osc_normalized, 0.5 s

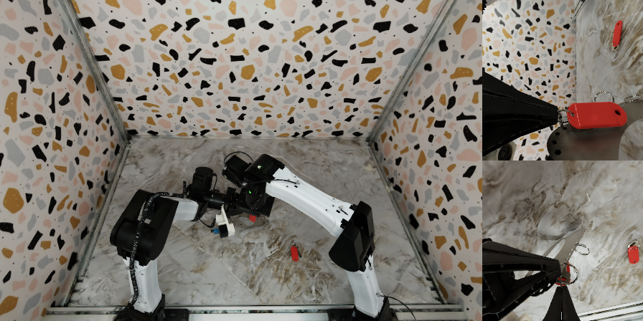R 279 14 151, 12 -1 -99, -33 -94 -3, 2. L 304 20 134, -17 -98 -9, 3 9 -100, 2. Camera -115 75 875, 64 -2 -77, -1 -100 2

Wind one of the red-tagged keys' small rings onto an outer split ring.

[-0.002, 0.001, 0.003, 0.004, -0.001, 0.010, 1.00, 0.000, 0.000, -0.002, 0.000, 0.000, 0.000, 1.00]
